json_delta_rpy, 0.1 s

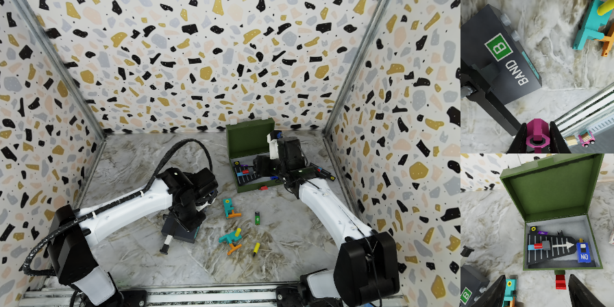R 393 -189 220, 72 30 -63, 19 -95 -25, 66. L 199 67 152, 2 2 -100, -70 -71 -3, 20. Camera -119 -55 884, 64 -2 -77, -3 -100 0

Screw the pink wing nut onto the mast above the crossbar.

{"right": {"position": {"x": 0.4, "y": -0.1, "z": -0.1}, "grip": 0.64}, "left": {"grip": 0.08}}
